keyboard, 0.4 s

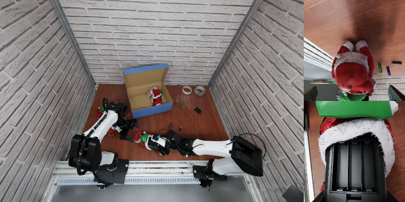R 65 818 262, -69 69 21, 30 1 95, 67. L -80 759 310, 55 82 -18, 31 0 95, 93. Camera 886, 3 79 61, 100 -4 0

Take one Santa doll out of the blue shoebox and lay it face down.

R> a2 r3 w1 j1 z26 L> r1
